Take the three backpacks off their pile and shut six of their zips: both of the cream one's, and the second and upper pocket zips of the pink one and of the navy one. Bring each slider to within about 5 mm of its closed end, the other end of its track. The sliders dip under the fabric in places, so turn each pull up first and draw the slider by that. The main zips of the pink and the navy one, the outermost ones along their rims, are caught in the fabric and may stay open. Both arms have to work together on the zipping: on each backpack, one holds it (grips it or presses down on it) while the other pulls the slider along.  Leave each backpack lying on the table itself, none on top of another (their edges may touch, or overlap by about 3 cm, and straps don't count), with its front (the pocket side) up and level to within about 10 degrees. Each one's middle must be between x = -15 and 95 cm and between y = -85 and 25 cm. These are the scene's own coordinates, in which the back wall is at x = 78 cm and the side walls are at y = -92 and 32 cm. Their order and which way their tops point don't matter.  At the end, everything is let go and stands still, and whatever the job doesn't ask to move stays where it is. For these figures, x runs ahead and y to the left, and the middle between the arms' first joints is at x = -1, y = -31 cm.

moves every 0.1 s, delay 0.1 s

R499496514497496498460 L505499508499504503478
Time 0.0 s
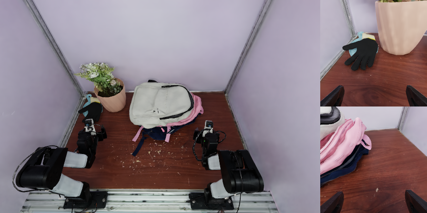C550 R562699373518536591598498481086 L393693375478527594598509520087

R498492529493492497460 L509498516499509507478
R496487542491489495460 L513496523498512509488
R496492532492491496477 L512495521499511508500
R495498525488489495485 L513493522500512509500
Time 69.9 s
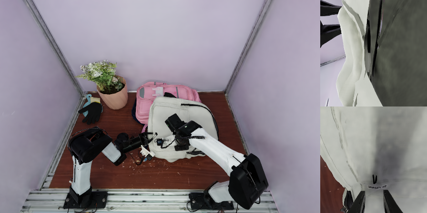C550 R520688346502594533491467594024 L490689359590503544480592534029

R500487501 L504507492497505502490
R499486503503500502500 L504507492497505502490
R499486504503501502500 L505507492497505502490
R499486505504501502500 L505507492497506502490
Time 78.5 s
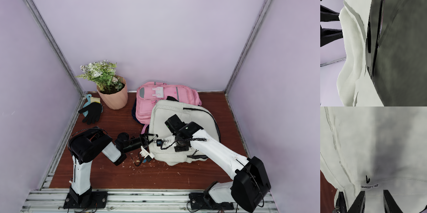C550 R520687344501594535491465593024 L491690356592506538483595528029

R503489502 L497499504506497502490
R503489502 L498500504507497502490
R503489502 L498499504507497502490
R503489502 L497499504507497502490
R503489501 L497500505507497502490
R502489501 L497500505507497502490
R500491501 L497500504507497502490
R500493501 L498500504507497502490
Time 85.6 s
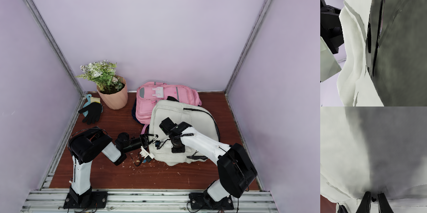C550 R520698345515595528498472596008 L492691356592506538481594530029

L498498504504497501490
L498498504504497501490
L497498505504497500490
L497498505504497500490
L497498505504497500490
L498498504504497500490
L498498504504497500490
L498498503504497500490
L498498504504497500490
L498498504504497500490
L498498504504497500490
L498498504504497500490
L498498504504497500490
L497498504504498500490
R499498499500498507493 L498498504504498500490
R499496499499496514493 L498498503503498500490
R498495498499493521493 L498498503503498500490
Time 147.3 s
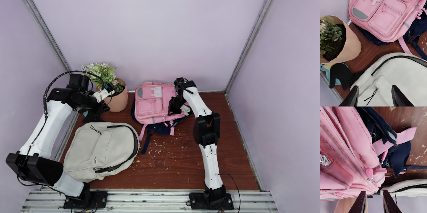C550 R506689395458591502490497401022 L425648378528582550565522427045

L517481491506496491500
L516480491507496491500
L516479492507496491500
L515480492507497492500
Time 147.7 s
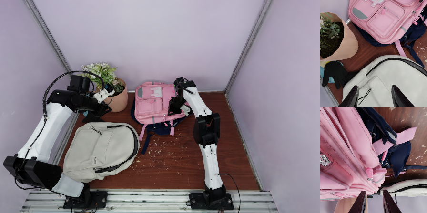C550 R506689395458591502490497401022 L427647375530581550570517431045

L513481494507498493500
L511482497508500495500
L510483498508501496500
L510483498508502496500
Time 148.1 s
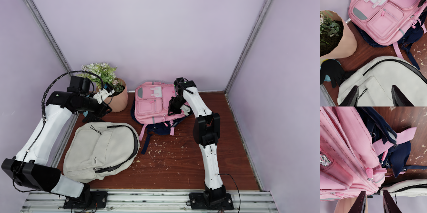C550 R506689395458591502490497401022 L428647374530581551573514434045

L510483498508502496500
L511483498508502496500
L511483498508502496500
L510483498508502497500
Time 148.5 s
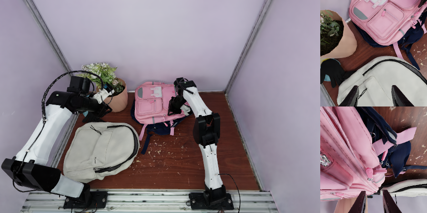C550 R506689395458591502490497401022 L428647374530581551574514434045

L511483498508503497500
L511483498508503497500
L511483498508503497500
L511483498508503497500
L510483498508503497500
L510483498508503497500
L509485498508502497500
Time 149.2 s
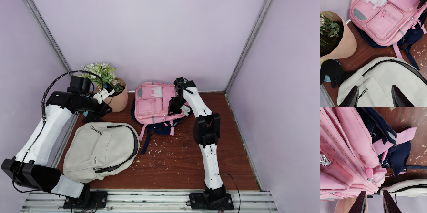C550 R506689395458591502490497401022 L428646374531580552574514434045

L508488499506502497500
L507489499506502497500
L507489499505502497500
L507489499505502497500
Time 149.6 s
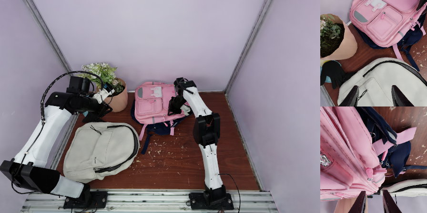C550 R506689395458591502490497401022 L429645374531579553574515434045

L507489499505502497500
L507489499505502497500
L507489499505502497500
L507489499505502497500
L507489499505502497500
L507490499505502498500
L506493499503502498500
L504497499
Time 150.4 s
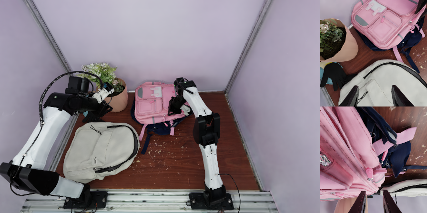C550 R506689395458591502490497401022 L430643373532577555573517434045

L502500500
L502500500
hold
R494506503501500504500
R489512505501500508500
R486517507501500510500
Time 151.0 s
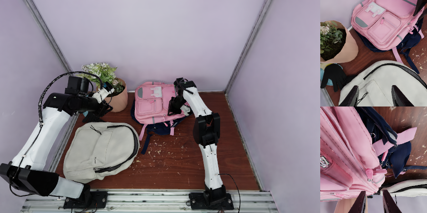C550 R506690395458591501490496401022 L430642373533576556573517434045

R485514510503500511500
R488511511505500509500
R492512509504500506500
R496512506502500503500
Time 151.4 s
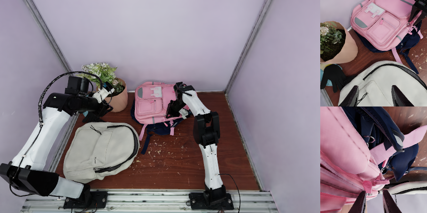C550 R503696395451587500491495401022 L430642373534576556573516433045

R498516504500500500500
R500519502499500498500
R501521501498501497500
R502523500498501497500
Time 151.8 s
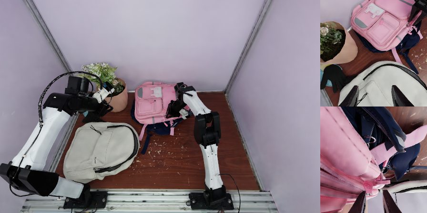C550 R503696395450586500491495401022 L431642373534576556573516433045

R503526499497501496500
R504528499496501495500
R504529499496501495500
R505529499496501495500
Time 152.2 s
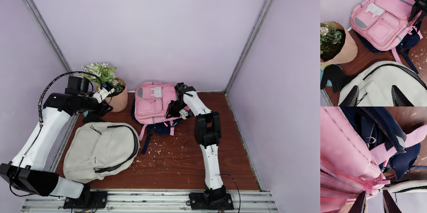C550 R503696395449586501491495401022 L431642373534576556573516433045

R505529500496501495500
R504528499496501495500
R504529499496501495500
R504528499496501495500
R504528500496501495500
R504528499496501495500
R504528500496501495500
R502511500498500497500
R500493500500500500500
R501492504
R502491507
R500495507
R501504503
R502519499495500498500
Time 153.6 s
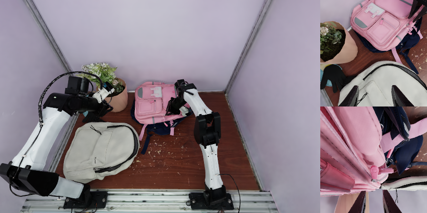C550 R503691397449586503490498400022 L431642373534576556573516433045

R502525499495500497500
R502527501496500497500
R502526501497500497500
R502522501498500498500
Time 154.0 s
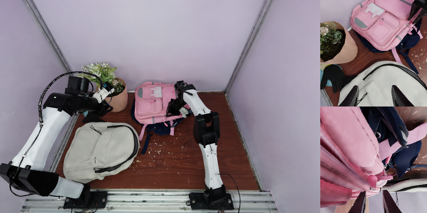C550 R504695396451587500490495401022 L431642373534576556573516433045

R501521501498500498500
R501522502498500498500
R501524501498500497500
R501526501497500497500
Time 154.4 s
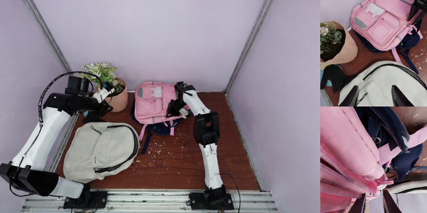C550 R504696396451587500490495401022 L431642373534576556573516433045

R501528501497500497500
R502528501497500497500
R502528501497500497500
R501527500497500497500
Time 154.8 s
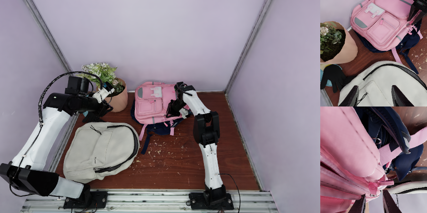C550 R504697397451587500490495401022 L431642373534576556573516433045

R502527500496500497500
R502527500496500496500
R502527500496500496500
R502527501497500496500
R502527501497500496500
R502527501497500496500
R502527501497500496479
R503527501497500496479
R503526499496500496491
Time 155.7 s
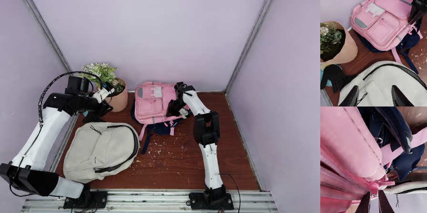C550 R504697397450587501490495401009 L431642373534576556573516433045

R503526500496500496492
R503526500496500496492
R503526500496500496492
R503526500497500496492
R503526500496500496492
R504526500496501496492
R504526500496501496492
R504526500497500496492
R503526500497500496492
R503526500496500496492
R501511500498500498492 L500501500500499500512
R500496500500500500492 L500501500500500500512
R508497500 L500500500500500500507
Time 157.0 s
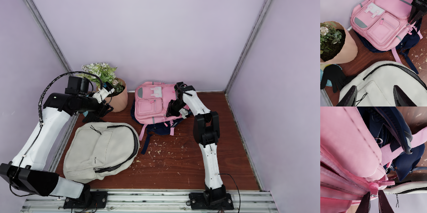C550 R504697397450587500490495401009 L431643373534576555573516433053

R517497498500498500492
R527498495
R537498492500496500492
R546497489500496492492
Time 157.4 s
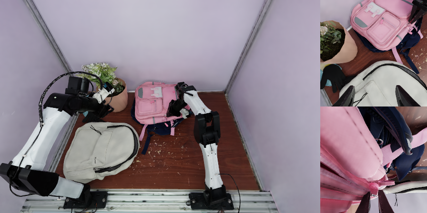C550 R505697396449586500492495400009 L431643373534576555573516433056

R551496487499497485492
R555495483499496479492
R559494479499496474492
R563493474499496472492
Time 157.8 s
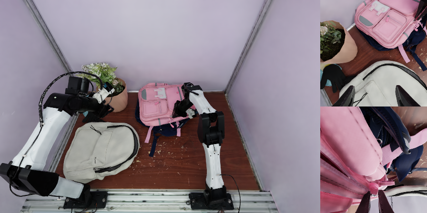C550 R515697394454589498496496400009 L431643373534576555573516433056

R565493471499496471492
R553494476499497477492
R551493475499497477492
R549493472500496477492
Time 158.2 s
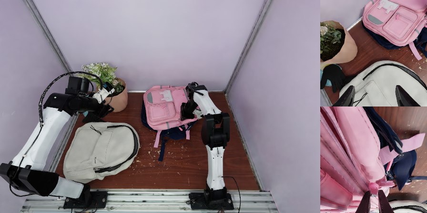C550 R528696388472596497500497400009 L431643373534576555573516433056

R543493474499497480492
R545493470499497479492
R546492468500497479492
R541492469500498481492
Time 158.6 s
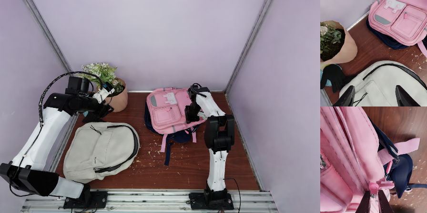C550 R537696382487599497503498400009 L431643373534576555573516433056

R543492466499497480492
R542492465500497479492
R537491467500497481492
R537490465499497481492 L514503503499501499500
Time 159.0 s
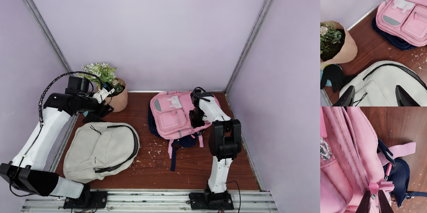C550 R545696373501600499506499400009 L431643373534576555573516433056

R535491465500497482492 L529507506498503499500
R534491463500497482492 L540510509497503498500
R533490459500497481492 L542513510497502498500
R531490459500497481492 L539513510497501498500
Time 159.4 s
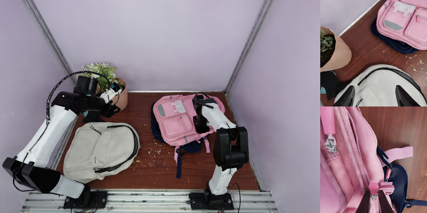C550 R553695364515599501509500400009 L441644374538577551569514429056

R529490459500497481492 L539511508498500498500
R527489458500496481492 L540509507498500498500
R525489459500496481492 L541510505498500498500
R523489459500496481492 L540511504498500498500
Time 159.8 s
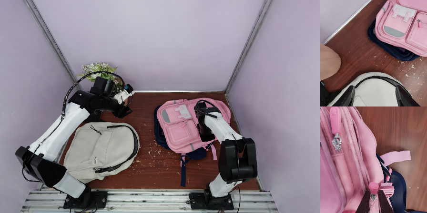C550 R560695353529596503511500401009 L455648374542578547565510425056

R521489460501496481492 L539513502498499499500
R520489460501496481492 L539513500498499499500
R519488461501497481492 L540512499498500499500
R518488463501497481492 L540513498499500499500
